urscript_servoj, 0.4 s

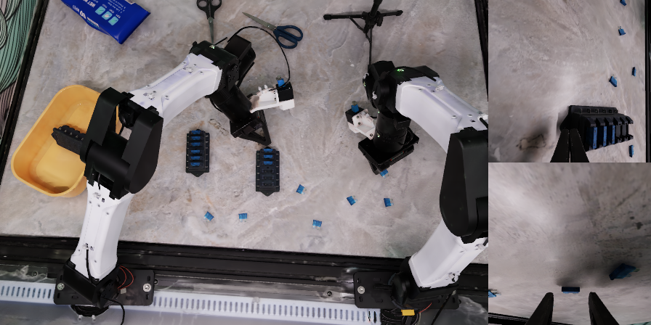R joints 9 108 68 -66 6 -22, 258 -278 23, -26 -15 -96, 54 -84 -1, 32. L joints -31 136 104 -62 44 44, 313 -26 33, -39 -57 -72, -84 -10 54, 0. Camera -2 -5 845, 31 3 -95, 1 -100 -3
servoj([0.1581, 1.8853, 1.1792, -1.1542, 0.1020, -0.3920]) # right
rq_move(163) # right
servoj([-0.5456, 2.3670, 1.8236, -1.0902, 0.7712, 0.7667]) # left
rq_move(255) # left

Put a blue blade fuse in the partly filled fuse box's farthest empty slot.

servoj([0.1604, 1.8960, 1.1527, -1.1139, 0.1016, -0.3871]) # right
rq_move(160) # right
servoj([-0.5541, 2.3933, 1.8248, -1.0934, 0.7944, 0.7704]) # left
rq_move(254) # left
